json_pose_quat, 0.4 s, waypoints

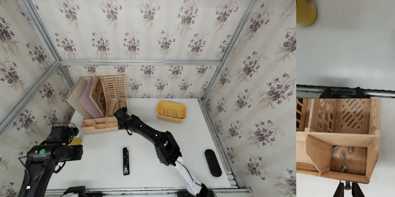R 429 120 81, 50 24 -83, 21 -97 -15, 9. L 181 314 211, 33 3 -94, 7 -100 -1, 28. Camera -63 -26 883, 68 -3 -73, -2 -100 2
{"right": {"position": [0.429, 0.120, 0.081], "rotation": [0.103, -0.954, -0.082, -0.269], "gripper": 0.009}, "left": {"position": [0.181, 0.314, 0.211], "rotation": [0.010, -0.985, -0.035, -0.169], "gripper": 0.028}}

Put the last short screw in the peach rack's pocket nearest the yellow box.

{"right": {"position": [0.456, 0.140, 0.058], "rotation": [0.110, -0.939, -0.130, -0.300], "gripper": 0.005}}
